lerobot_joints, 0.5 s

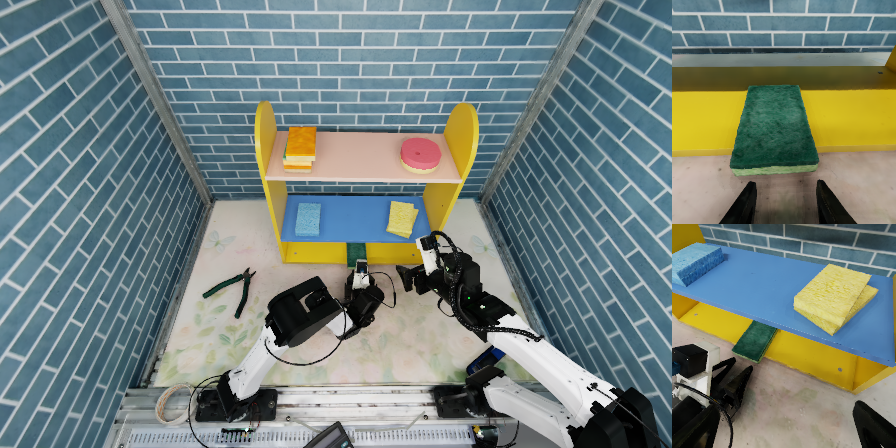R joints 24 57 35 -6 0 0, 310 -166 200, 81 35 -47, 40 -92 0, 93. L joints -56 132 58 49 -50 -21, 374 -33 32, 96 -7 -27, -6 -100 3, 43. Camera -118 59 894, 63 -1 -77, -1 -100 0
{"right_j1.pos": 24.0, "right_j2.pos": 56.7, "right_j3.pos": 35.2, "right_j4.pos": -6.3, "right_j5.pos": 0.2, "right_j6.pos": 0.2, "right_grip.pos": 100, "left_j1.pos": -56.1, "left_j2.pos": 131.7, "left_j3.pos": 57.8, "left_j4.pos": 49.3, "left_j5.pos": -50.1, "left_j6.pos": -20.8, "left_grip.pos": 46}

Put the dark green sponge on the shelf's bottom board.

{"right_j1.pos": 24.0, "right_j2.pos": 56.7, "right_j3.pos": 35.2, "right_j4.pos": -6.3, "right_j5.pos": 0.2, "right_j6.pos": 0.2, "right_grip.pos": 100, "left_j1.pos": -56.2, "left_j2.pos": 133.0, "left_j3.pos": 58.3, "left_j4.pos": 48.4, "left_j5.pos": -51.9, "left_j6.pos": -21.4, "left_grip.pos": 44}
